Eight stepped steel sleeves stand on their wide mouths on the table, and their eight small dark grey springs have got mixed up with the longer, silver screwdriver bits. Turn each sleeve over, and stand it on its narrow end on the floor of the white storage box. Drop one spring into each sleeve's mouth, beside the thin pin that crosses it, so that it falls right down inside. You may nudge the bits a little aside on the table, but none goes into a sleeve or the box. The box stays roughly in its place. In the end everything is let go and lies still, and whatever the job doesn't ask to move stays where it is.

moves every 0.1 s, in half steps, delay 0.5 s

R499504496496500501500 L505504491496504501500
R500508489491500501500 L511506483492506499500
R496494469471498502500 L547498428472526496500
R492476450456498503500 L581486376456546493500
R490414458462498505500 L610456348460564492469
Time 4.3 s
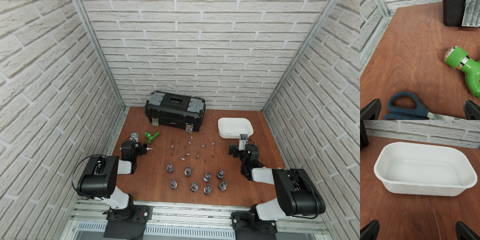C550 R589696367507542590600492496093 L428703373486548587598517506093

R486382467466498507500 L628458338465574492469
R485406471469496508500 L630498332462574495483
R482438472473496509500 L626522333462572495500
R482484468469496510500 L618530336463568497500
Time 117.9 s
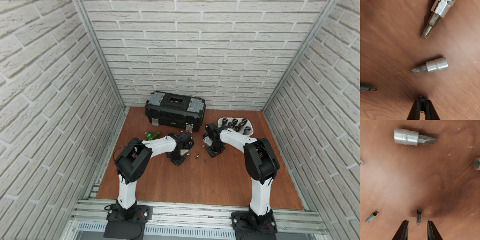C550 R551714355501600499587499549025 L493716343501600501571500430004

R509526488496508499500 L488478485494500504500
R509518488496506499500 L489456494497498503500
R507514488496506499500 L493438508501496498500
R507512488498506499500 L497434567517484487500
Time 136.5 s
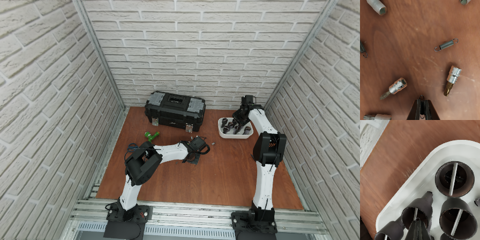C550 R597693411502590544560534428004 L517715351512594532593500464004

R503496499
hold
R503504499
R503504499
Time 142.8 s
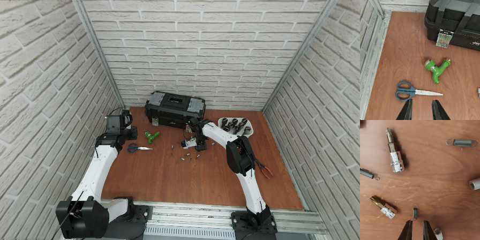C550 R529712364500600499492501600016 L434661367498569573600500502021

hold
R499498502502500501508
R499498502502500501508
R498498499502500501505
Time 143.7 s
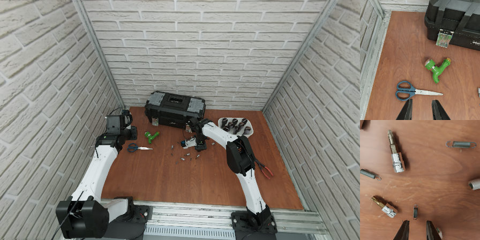C550 R529712364500600500491500600023 L434661366498569572600500502021

R502526494
R501520496
R502520494
R502520494
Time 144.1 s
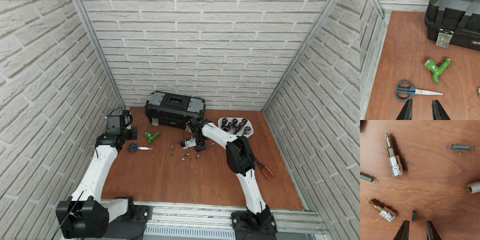C550 R528714364499600501491499600023 L434661366498569572600500502021

R504520495
R505520493
R503518492
R501510496
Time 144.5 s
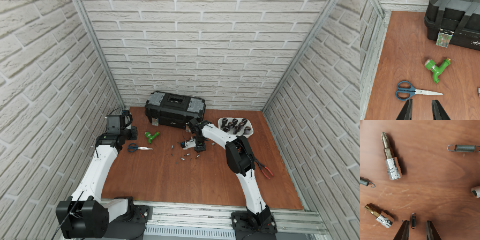C550 R528715364499600501491499600023 L434661366498569572600500502021

hold
hold
R500502500500500500477
R500502500500500500477
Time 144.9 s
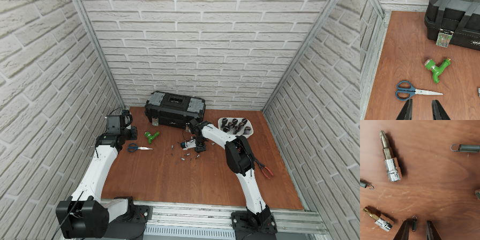C550 R529717363500600500491500600023 L434661366498569572600500502021

R501502498500500500491
hold
R501504498
R501506498
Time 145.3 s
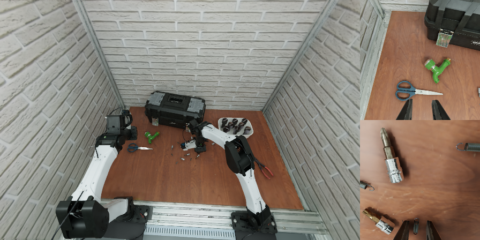C550 R528717364500600500491500600009 L434661366498569572600500502021

R506484489497500497497
R511464481491500495497
R516422474490500492497
R517380470488500491497
R521340488494520498497
R529318498497540501497
R541328521506570506497
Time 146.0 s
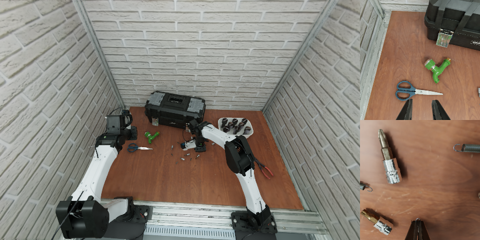C550 R529717363500600500491500600004 L434661366498569572600500502021

R553346542512590513497
R564400559514602516497
R562440569517606519497
R560472564512606519497
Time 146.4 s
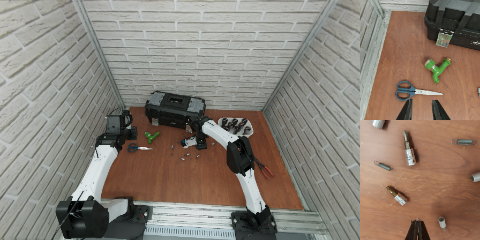C550 R529701363501600496495504600004 L434661366498569572600500502021

R555476565514606520497
R557468567519606519497
R560458570522606521497
R560456570524606521497
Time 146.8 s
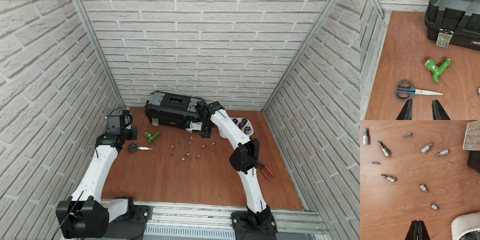C550 R536683372494600506538497593004 L434661366498569572600500502021

R562450571524606521497
R560444575527604527497
R560440577528602529497
R563440580529602532497
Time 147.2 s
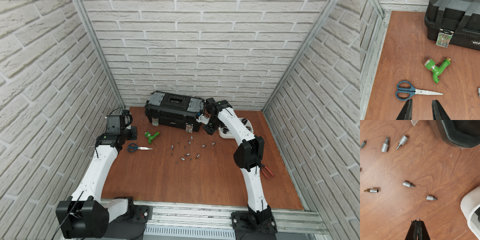C550 R545686380493599510577499564004 L434661366498569572600500502021

R564442576528602534497
R565444574526602535497
R565444574526602535497
R564440576526602533497
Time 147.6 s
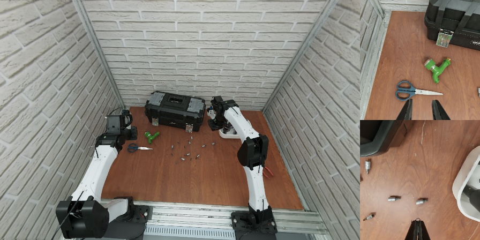C550 R554687389492598517598504520004 L434661366498569572600500502021

R566444577526604533497
R567454586530604534497
R571474592530604534497
R563496578525584526497
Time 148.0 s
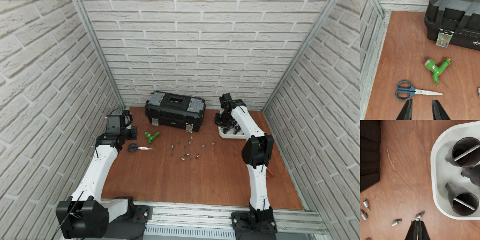C550 R564687397491596526595517474004 L434661366498569572600500502021

R555508565519564518497
R540502542514538507497
R529494525511522500497
R525486520510514497497
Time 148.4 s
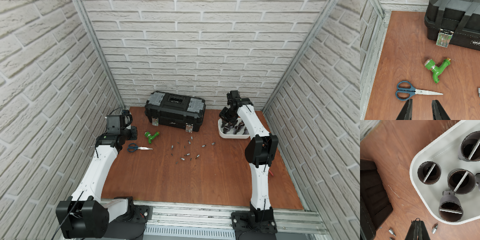C550 R572683406491592538569533436004 L434661366498569572600500502021

R524480517510510495497
R523484523513510494497
R522488527515508495497
R522500527515508495497
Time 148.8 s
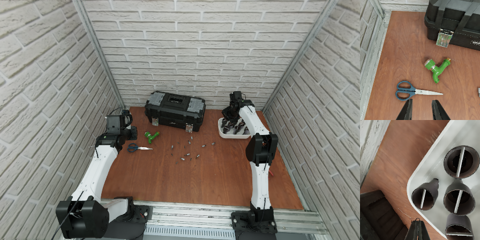C550 R577688410493591541551539423004 L434661366498569572600500502021

R521508529517508495497
R522502521513508494497
R522488516512508496497
R523474519513508494497
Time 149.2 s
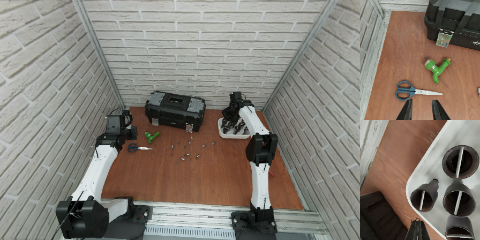C550 R577689411493591542550539423004 L434661366498569572600500502021

R522476514510508495497
R523476513510508495497
R523476513510508495497
R523476513510508495497
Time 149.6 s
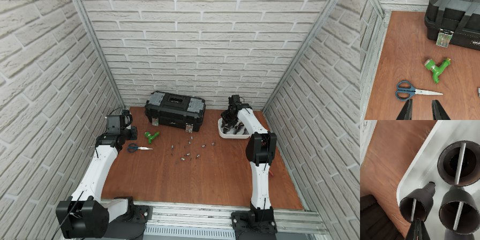C550 R577694411493591541550539423004 L434661366498569572600500502021

R523476513510508495497
R521478512508508495497
R520478509508508496497
R519478507506506496497
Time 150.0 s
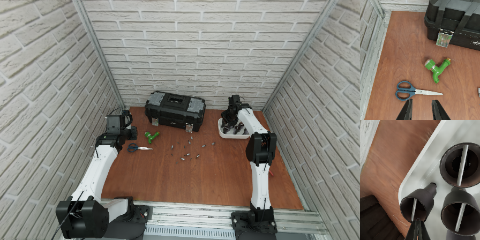C550 R577694411493591542550539423004 L434661366498569572600500502021

R513480505505504498497
R505482504
R495484502
R491484501
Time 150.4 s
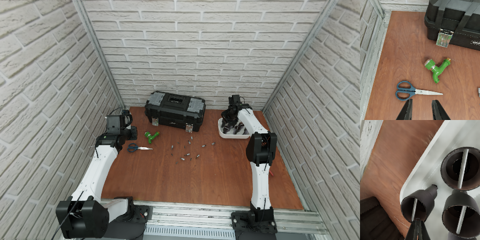C550 R578694412495590543549540423004 L434661366498569572600500502021

R491484501
R491486501
R491490501
R491496501
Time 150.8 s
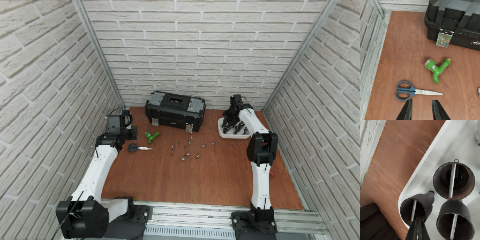C550 R581694412498590544548539422004 L434661366498569572600500502021

R493498502
R493500502
R495498502
hold
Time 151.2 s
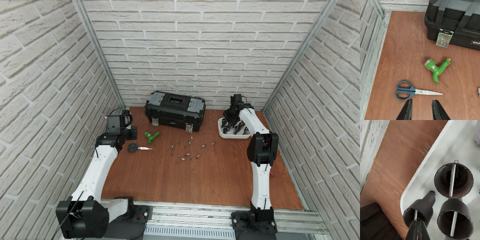C550 R581692412498589545548540422004 L434661366498569572600500502021

hold
hold
hold
hold
R501504498
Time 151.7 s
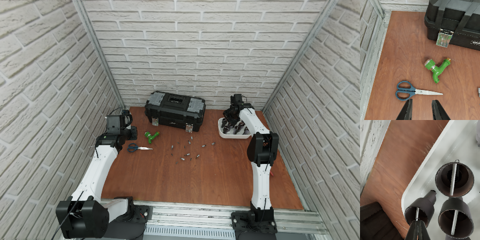C550 R581692412497589545548541422004 L434661366498569572600500502021

R501506498
R501508498
R501506498498500499514
R501506498498500499513
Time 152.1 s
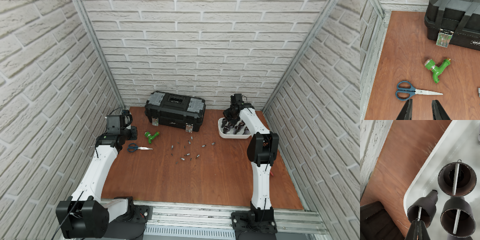C550 R580691413497589546548542423004 L434661366498569572600500502021

R499508496498500499510
R499508496
R502494488494500500500
R503480480490500498500
R494466476490498498500
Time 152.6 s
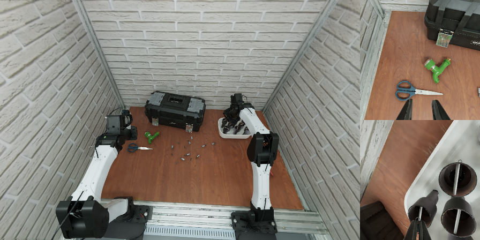C550 R580691413497589546548542423016 L434661366498569572600500502021

R481464476492492497500
R447492441484480492500
R413510405475468487500
R383510371469458485508
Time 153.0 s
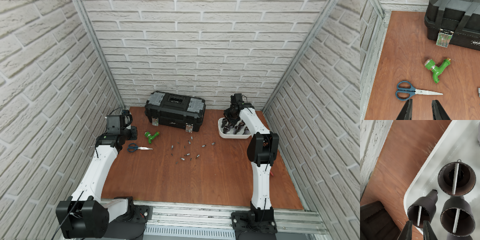C550 R580689412497589545548541422016 L434661366498569572600500502021

R373496357467454484508
R379492352468456482505
R388498349466456481500
R394510347465458479500
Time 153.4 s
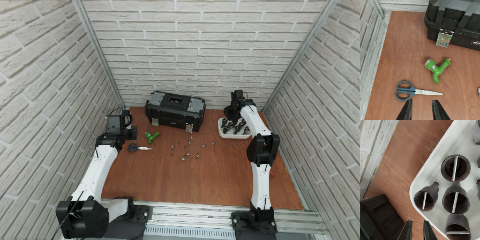C550 R575685407496591541553537423016 L434661366498569572600500502021

R395514348463458478500
R391534354467456480500
R384550361470456483500
R392584380476460485500
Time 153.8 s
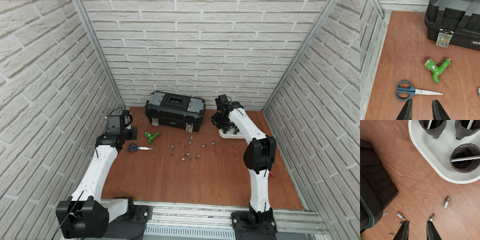C550 R548683384492597524574522437023 L434661366498569572600500502021

R401612398479466488500
R438636437484478490500
R463650472491488495500
R492632487492496493500
